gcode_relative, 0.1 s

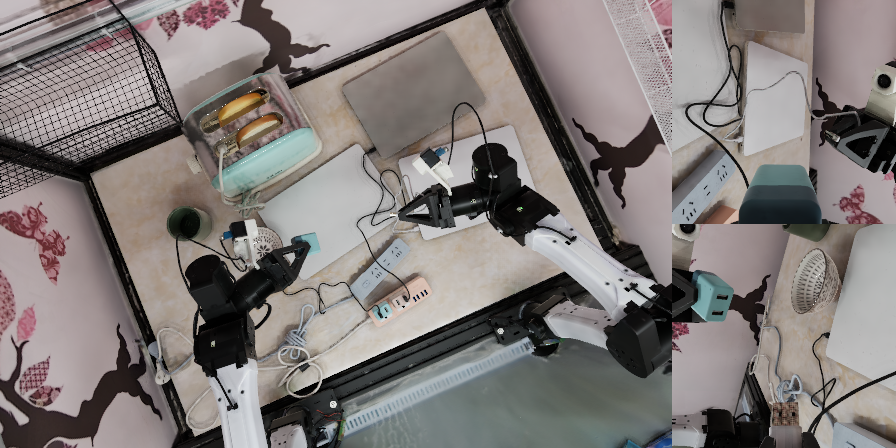R 342 -85 197, 17 94 -28, 30 -32 -90, 13. L 356 130 226, 27 -86 -43, 1 -44 90, 26. Camera 327 70 959, 7 -3 -100, -39 -92 0

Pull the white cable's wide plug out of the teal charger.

T1 G91 G1 X2.8 Y2.6 Z-2.9 A-2.0 B-1.4 C0.5 S0.0
T2 G91 G1 X2.9 Y10.1 Z-2.6 A2.2 B-0.1 C0.3 S0.0
